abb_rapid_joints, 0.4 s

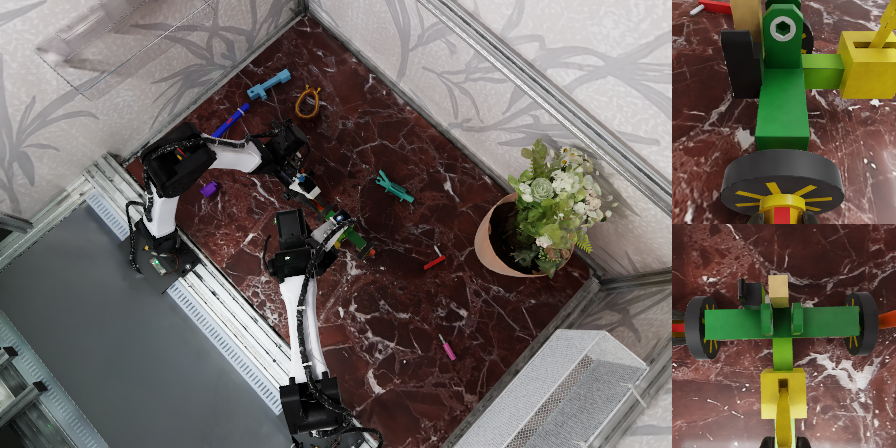R joints 55 105 87 -56 22 51, 285 -11 137, 46 0 -89, 0 -100 0, 8. L joints -9 119 58 -3 65 60, 352 91 35, 3 -93 -38, -100 -4 1, 16. Camera 179 -152 1166, 15 15 -98, 71 -70 0
T_ROB_R: MoveAbsJ [55.0,104.7,87.2,-55.8,22.4,51.4], vmax, fine, tool0;
T_ROB_R: g_MoveTo 8.2;
T_ROB_L: MoveAbsJ [-9.3,118.7,58.0,-2.8,64.6,60.4], vmax, fine, tool0;
T_ROB_L: g_MoveTo 16.5;

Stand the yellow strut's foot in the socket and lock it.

T_ROB_R: MoveAbsJ [63.8,97.4,68.5,-36.6,39.6,56.8], vmax, fine, tool0;
T_ROB_R: g_MoveTo 0.0;
T_ROB_L: g_MoveTo 0.0;
